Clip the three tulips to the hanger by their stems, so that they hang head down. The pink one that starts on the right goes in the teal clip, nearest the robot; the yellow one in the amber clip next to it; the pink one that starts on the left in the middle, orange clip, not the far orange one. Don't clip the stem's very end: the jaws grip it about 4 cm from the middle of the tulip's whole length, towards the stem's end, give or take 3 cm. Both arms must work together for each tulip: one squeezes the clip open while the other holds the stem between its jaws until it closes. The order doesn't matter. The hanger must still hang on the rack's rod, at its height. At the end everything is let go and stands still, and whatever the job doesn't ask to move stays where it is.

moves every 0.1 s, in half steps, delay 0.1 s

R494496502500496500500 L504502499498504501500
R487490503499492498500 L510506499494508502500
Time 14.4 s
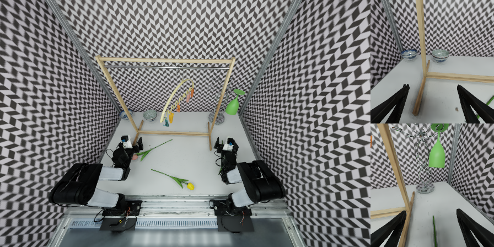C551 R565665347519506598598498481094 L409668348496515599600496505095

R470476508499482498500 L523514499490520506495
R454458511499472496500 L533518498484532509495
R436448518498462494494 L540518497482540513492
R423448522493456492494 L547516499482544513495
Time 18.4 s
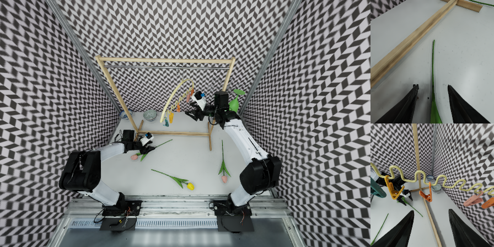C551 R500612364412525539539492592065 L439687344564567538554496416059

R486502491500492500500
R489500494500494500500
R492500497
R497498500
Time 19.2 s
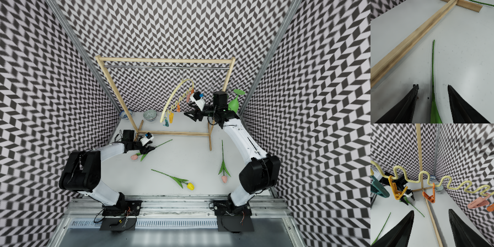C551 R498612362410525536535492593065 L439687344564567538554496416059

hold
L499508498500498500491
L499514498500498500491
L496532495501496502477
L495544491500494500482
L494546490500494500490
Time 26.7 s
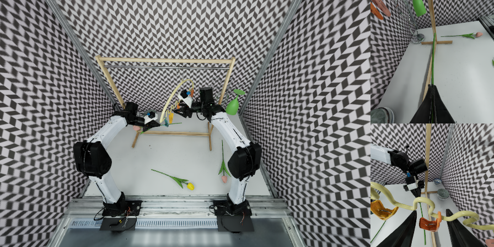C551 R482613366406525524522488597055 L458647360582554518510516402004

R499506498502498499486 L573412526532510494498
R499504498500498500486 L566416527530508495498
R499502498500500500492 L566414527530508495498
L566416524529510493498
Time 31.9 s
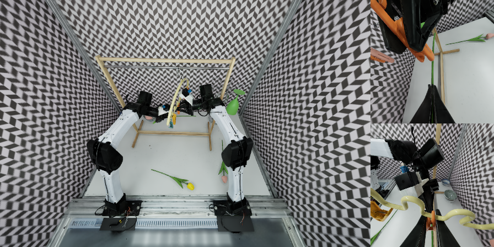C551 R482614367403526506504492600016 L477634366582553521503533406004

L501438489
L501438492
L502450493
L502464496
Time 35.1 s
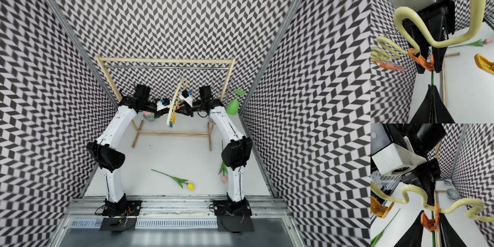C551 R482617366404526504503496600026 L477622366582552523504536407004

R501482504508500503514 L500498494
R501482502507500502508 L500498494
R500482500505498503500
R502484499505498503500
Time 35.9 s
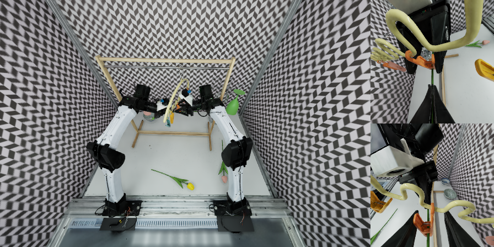C551 R482615368404526507505492600056 L478622365583551521503534406004

R505496488498504501500 L497500503
R514492485498514501500 L497500503
R521486484497522500500
R525486486496528501500 L497498503
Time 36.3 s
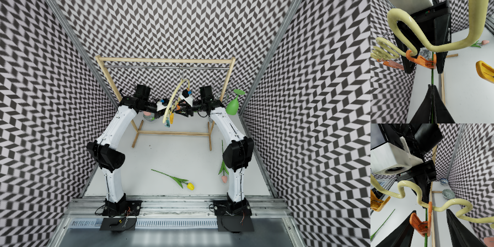C551 R484616368404526512510491599056 L478622364583552521502534406004

R523484490496528501500 L495498504
R518482490497524503500 L495498504
R516482491497522503505 L495498504
R516482488497522503505 L497498503
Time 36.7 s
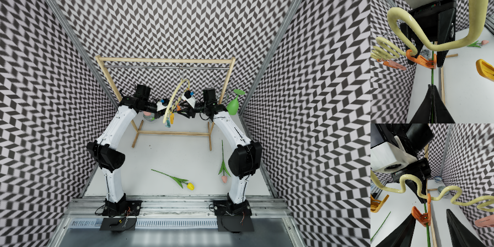C551 R487616369407526526525491596059 L478622365583552521502535406004

R517482486497520503500
R514482482497516503500
R511482482497514503500
R505482482498508504500
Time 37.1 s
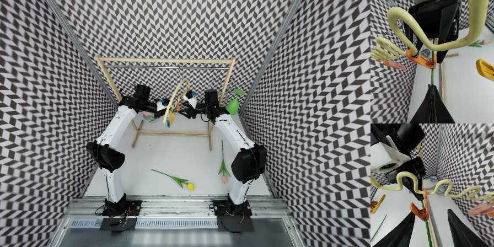C551 R490616369410527533533492594061 L478622365582552522503535406004

R503482482
R500480482
R498480480
R498480480
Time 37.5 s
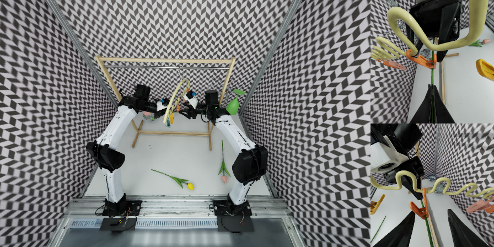C551 R490616369410527536535493593061 L478622365582552522503535406004

R498482483
R498486486
R498498491
R496510495
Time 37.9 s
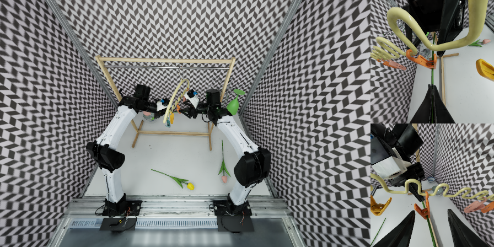C551 R491612367410524537536491593061 L478622365582552522503535406004

R497512497
R496510498
R496508498
R497506497
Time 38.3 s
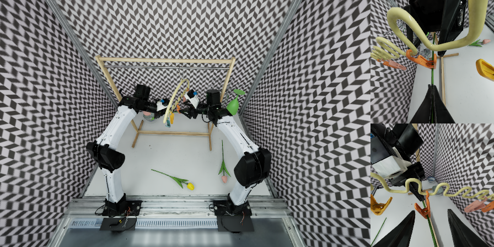C551 R491613367410525537536492593061 L478622365582552522503535406004

R497506497
R497506497
R496506498
R496506498
R497504500
R497504500
R498504501
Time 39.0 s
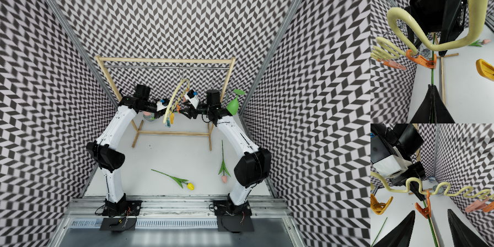C551 R491613367410525536535493593061 L478622365582552522503535406004

R498504501
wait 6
L501500502500500500514
L501500502500500500509
L501500502500500500506
hold
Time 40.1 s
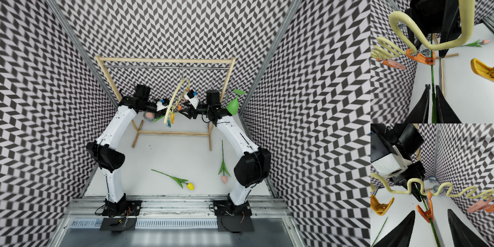C551 R491613367410525536535493593061 L478622365583552522503535406012

hold
hold
hold
L500500503500500500511
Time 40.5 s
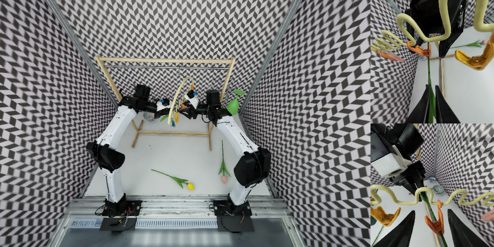C551 R491613367410525536535493593061 L478622365583552522503535406012

L498500501500500500511
L500500503500500500506
L501504502
L500504500
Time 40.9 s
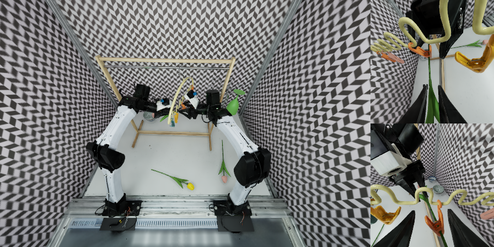C551 R491613367410525536535493593061 L478621365583551522503536407023

L500508500
R501496502 L494506500
R503492500 L492504499
R506482498502500506500 L480500496498500501508
R510472496505500509500 L471494494498500501508
R510458496506500510500 L470482489488500489513
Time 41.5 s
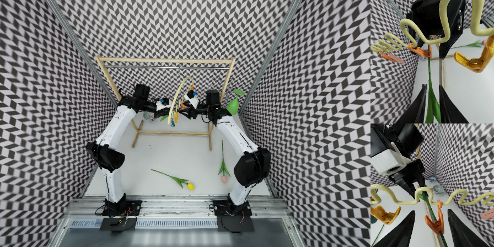C551 R490614367410524535535493594061 L476621365583552522503535406030

R512446495505500512500 L474468486479502479509
R510434494506500513500 L489464475470504468511
R512426495506500513500 L499464469464506462507
R513416497509502513500 L500472452457506460510
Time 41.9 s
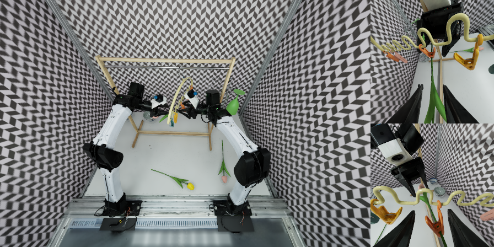C551 R490610366408521534533494594061 L473618363589543515507520402046

R513412497511502512500 L494462436459506456507
R514418498508502512500 L483444419465504457509
R514422498508502512500 L478430411472504456506
R514440501505504509500 L484436437487504467500
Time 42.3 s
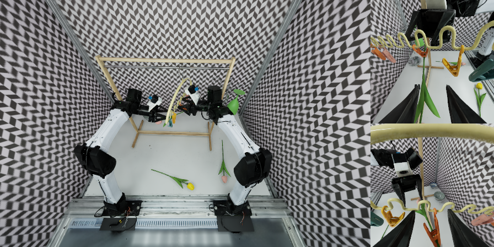C551 R489602366407516534533492594061 L471615353595529508509498400056

R515444502504504510500 L489452454490504474500
R514442504504504510500 L493468471493504480500
R517432501505504512500 L493488480492502488500
R521428500506504510500 L494488490496500493500
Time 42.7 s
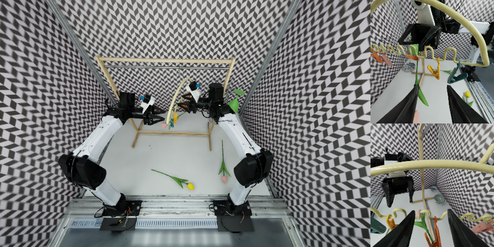C551 R489597366407512534533493594061 L470611346598519505507490401056

R534432497504506507500 L495486494
R544436493502510506500 L495490494
R555438487500512503500 L495492494
R561432479500514503500 L495494494
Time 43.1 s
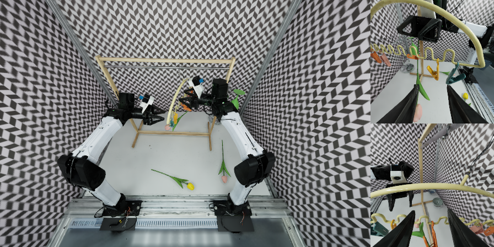C551 R493592367407510536535493593061 L470609346598517505506490401056

R555424444503520503500 L495496494
R547420414505524503500 L499498496
R534432420505520503500
R524450421505522503500
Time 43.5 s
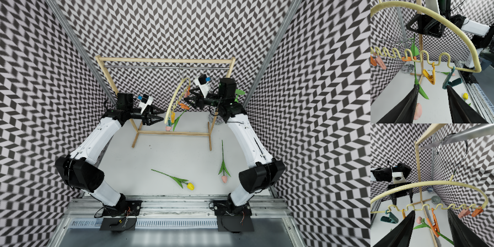C551 R500583357410508543543491590061 L469608346598517505507491401056

R515478426501526502500
R511498443496526501500
R508502442499524498495
R509510444500522497495
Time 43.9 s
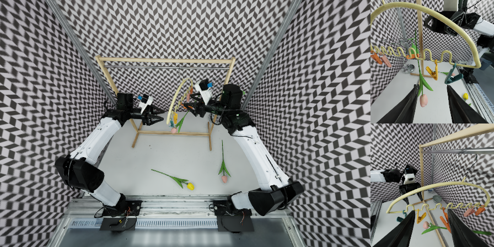C551 R499584348413510548548492587059 L469609346598517505507491401056

R507526444496520495500
R500536452498516494500
R498544462498512491500
R497556466496510490500
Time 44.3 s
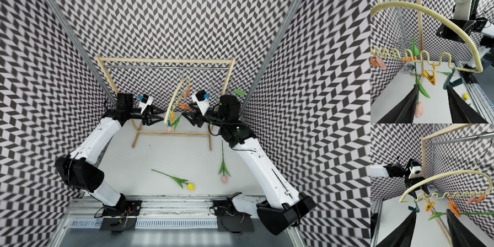C551 R496594338415517550550495586057 L469609346598517505507491401056

R501536477501508492500
R499534474503506492500
R498534470505506493500
R493546461503504492500
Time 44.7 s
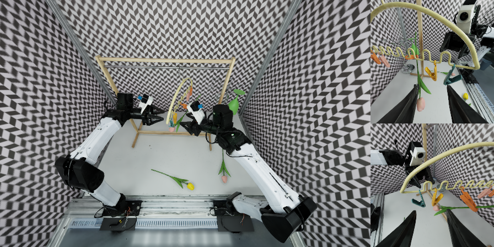C551 R494606334416525549550496587057 L469609346598517505507491401056

R498526473506504495500
R499522477506506495500
R496528477508506493500
R489542467506504492500
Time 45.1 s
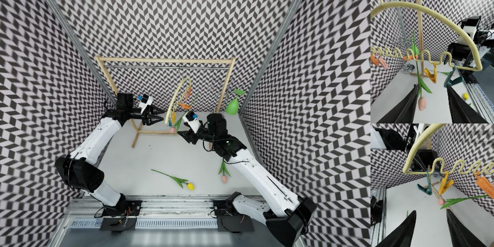C551 R491617329417532546548497588057 L469609346598517505507491401056

R495526476506504495500
R496524480507504496500
R496526480507504496500
R489540472506504495500
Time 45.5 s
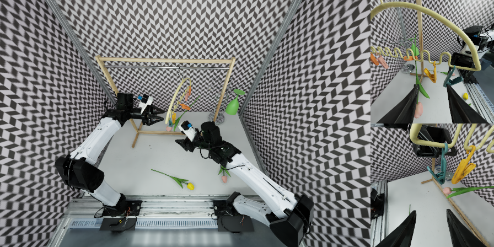C551 R488628324418538543546497589057 L469609346598517505507491401056

R493526480506504495500
R494524484506504498500
R494526484506506498500
R487544476503504495500
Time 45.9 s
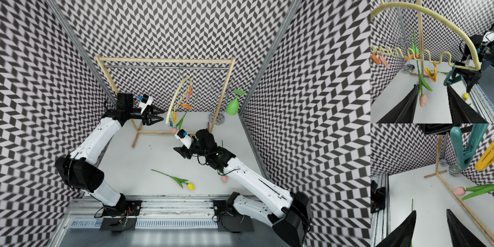C551 R484640318420545540543497590057 L469609346598517505507491401056

R491528481505504496500
R491526487503506497500
R488532489503506497500
R483552480499506496500
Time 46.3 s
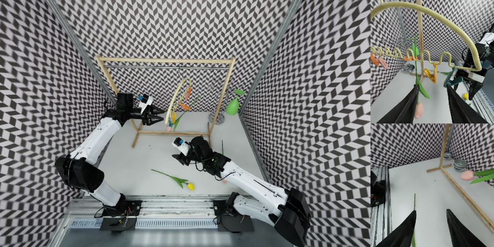C551 R482647313421549537541496591057 L469609346598517505507491401056

R487542488499506496500
R486540491499506496500
R482538492500506497500
R480550483499506496500
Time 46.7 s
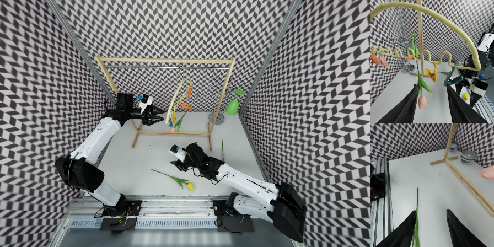C551 R479658308423555534538497592057 L469609346598517505507491401056

R485540489499506498500
R485538492499508498500
R479538492500508500500
R474550483499506496500
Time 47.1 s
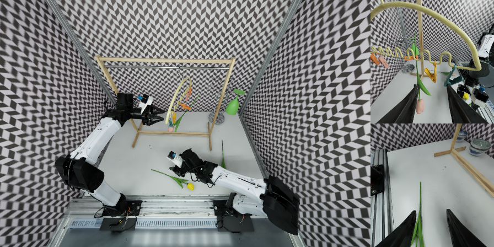C551 R476669303426560530537498593057 L469609346598517505507491401056

R482540489500506497500
R485530495500508500500
R484520500501508502500
R483522499501506502500
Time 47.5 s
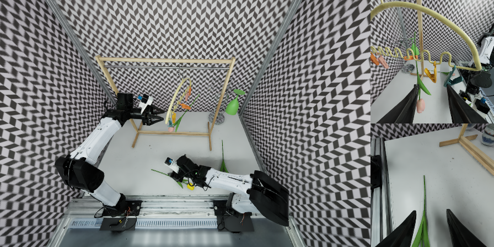C551 R474678299429565527535499594057 L469609346598517505507491401056

R487520498500506500500
R490516501501506502500
R490508504503508503500
R492500507503508503500
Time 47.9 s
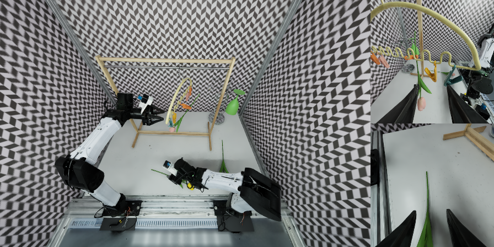C551 R472684297430567525534500594057 L469609346598517505507491401056

R492498507503508503500
R492498507503506503500
R494502505501506502500
R494504505501506502500
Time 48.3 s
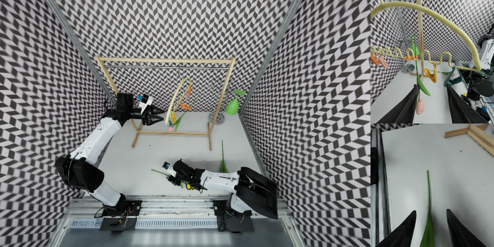C551 R471686296431568525534500594057 L469609346598517505507491401056

R494502505501506502500
R495498507503506503500
R497494508503508503500
R498490510504508505500
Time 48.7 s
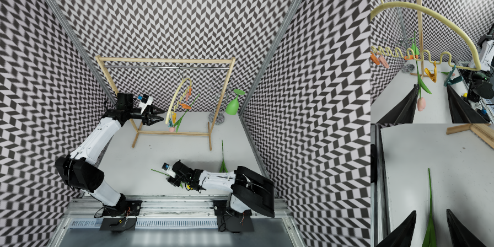C551 R471687295431568524534501594057 L469609346598517505507491401056

R498490510503508503500
R499490511503506503500
R499490511503506503500
R499490508503506503500
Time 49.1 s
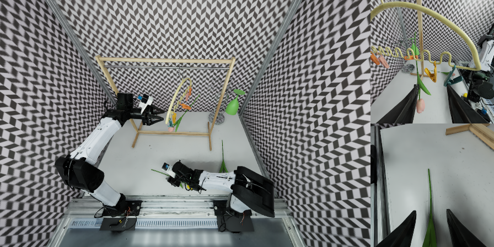C551 R471687296431568526535500594056 L469609346598517505507491401056

R498492507
R500492506
R500494503
R498494501
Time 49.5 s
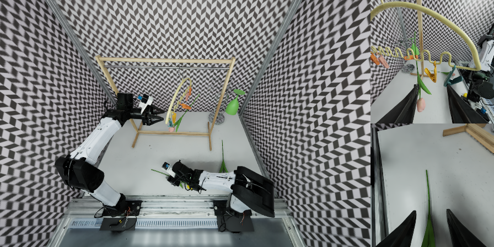C551 R471687296431567528537500593056 L469609346598517505507491401056

R500496500
R499496498
R500496500
R500496500
hold
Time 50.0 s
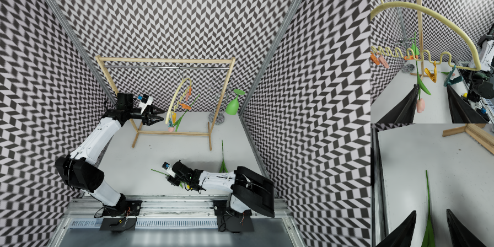C551 R471686296431567528537500593056 L469609346598517505507491401056

hold
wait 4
R499506498
R497510497500498500500
R495526497500496500483
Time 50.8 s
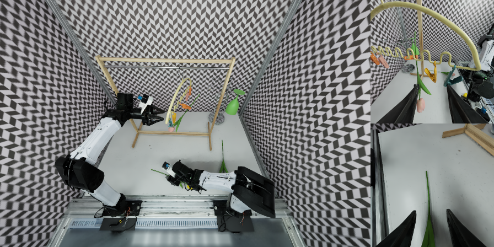C551 R470686297431566528537500593056 L469609346598517505507491401056

R492542494499494498483
R491556492500492497479
R492558491499492496488
R491546492500492500494
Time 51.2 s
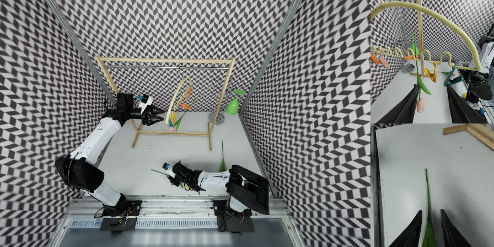C551 R470692297431567528537500593029 L469609346598517505507491401056

R488534492501492502500
R491524492501492502500
R492522491500494500500
R493524492499494498500
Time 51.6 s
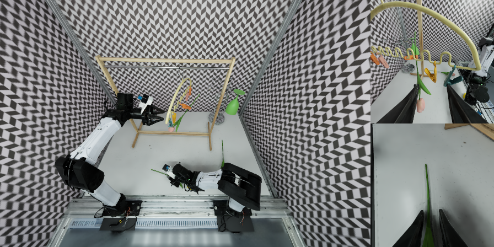C551 R469695297430566528536499593029 L469609346598517505507491401056

R496532493499494498500
R499534490497494497500
R501532492497494497500
R499526493497494497500
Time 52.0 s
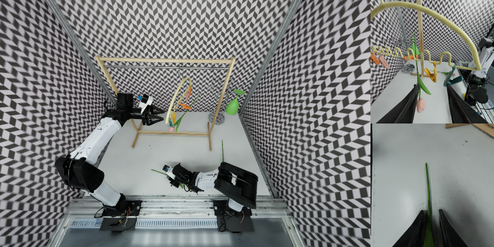C551 R469697296430566527536500593029 L469609346598517505507491401056

R499524493499494496492
R502524493499496496492
R503524492498496494495
R505524493498496494500
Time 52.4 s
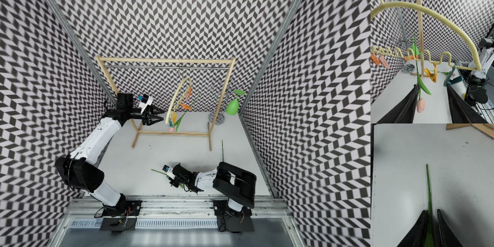C551 R468697297429565527535500594021 L469609346598517505507491401056

R505524493498496494500
R506524492498496494500
R509524492498496491495
R512524492496498490495
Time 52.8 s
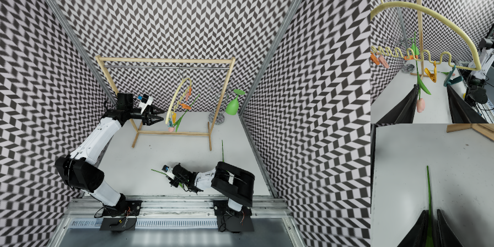C551 R467697296427563527534500594018 L469609346598517505507491401056

R515524492496500490500
R516524494496500490500
R514524495496500490500
R514522495496500490500
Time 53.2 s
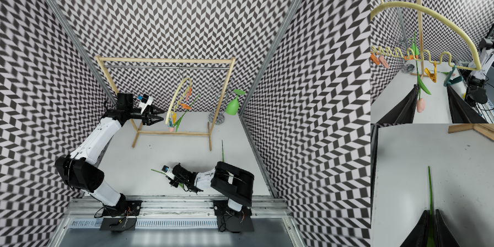C551 R467697296426563526533500594016 L469609346598517505507491401056

R514522495496502490495
R514520495496502490495
R514520495496502490500
R514520498496502490500
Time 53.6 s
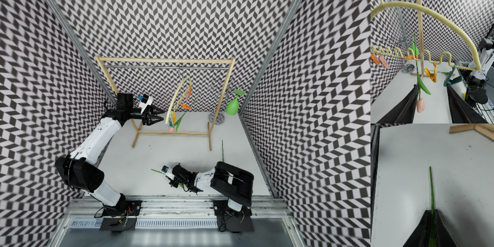C551 R466697296426562525532500595012 L469609346598517505507491401056

R514520498496502490500
R514520498496502490500
R514520498496502490488
R514520498496502490488
R517520498498502491500
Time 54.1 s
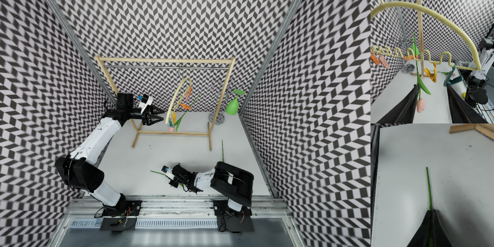C551 R466697296426563525532500595004 L469609346598517505507491401056

R517520498496504490500
R517520498495504491500
R517520498495504491496
R517520498495504491496
R517520498495504491496
R517520498495504491496
R517520498495504491496
R517520498495504491496
R517520498495504491496
R517520498495504491496
R517520498495504491496
R517520498495504491496
R517520498495504491496
R517520498495504491496
R517520498495504491496
R517508498495504491496 L505500503500506500500
R519496497495504491496 L514502507500510500500
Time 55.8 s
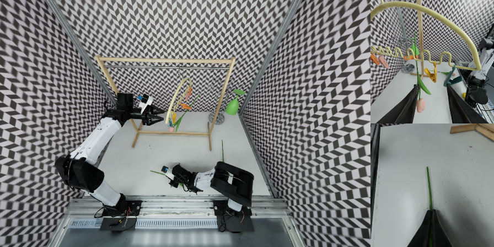C551 R466697296426563525531499595004 L469609346598517505507491401056

R523468499496504493496 L530502513500522500500
R526438499498504494496 L546496513502532499500
R518434503 L544492501502532496500
R519416518505502512497 L536498484499524496500
